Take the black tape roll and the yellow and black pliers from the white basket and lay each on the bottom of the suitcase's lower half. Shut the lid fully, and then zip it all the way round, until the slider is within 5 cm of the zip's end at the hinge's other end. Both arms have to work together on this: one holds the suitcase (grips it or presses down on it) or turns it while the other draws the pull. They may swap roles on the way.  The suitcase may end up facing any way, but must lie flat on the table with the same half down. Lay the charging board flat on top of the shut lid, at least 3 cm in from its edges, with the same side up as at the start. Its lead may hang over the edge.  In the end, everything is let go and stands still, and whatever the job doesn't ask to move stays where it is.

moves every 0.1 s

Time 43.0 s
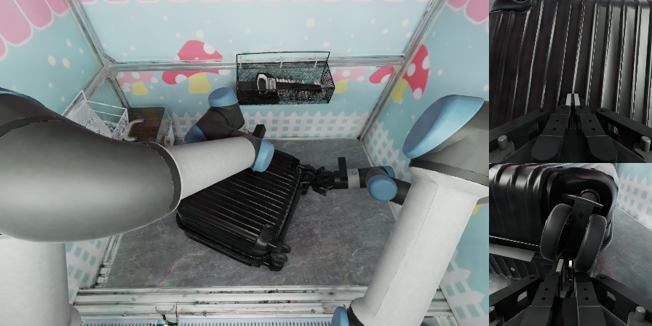C551 R557695379408536516517499599010 L505665374529595490467500405001

R498502498 L501504498
R498502498 L501504498
R500502502500501501500 L501505498
R502502506500502501500 L501505498
R502502513500504502500 L501505498
R502502519500506503500 L501505498
R500502524501505505500 L501505498
R498503528501503506500 L501505498
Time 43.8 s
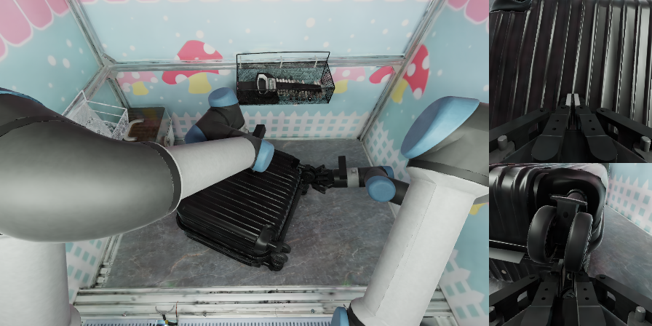C551 R557695382408535519520499598010 L505665374529595490467500405001

R495502527501500507500 L501505498
R492502526501496507500 L501506498
R492502521501495507500 L501506498
R493502516501494506500 L501506498
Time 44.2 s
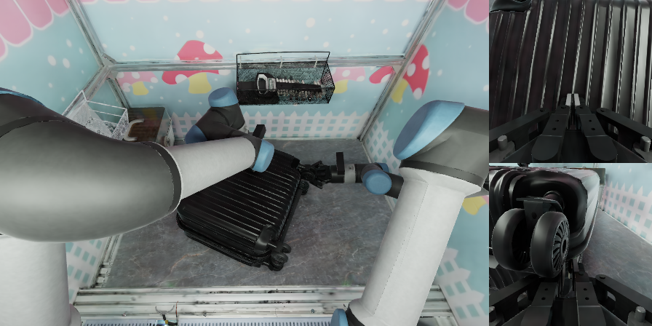C551 R556695388406529518518500598010 L505665374529595490467500405001

R495502509501496504500 L501506498
R497502504 L501506497
R498501501 L501506497
L501506497
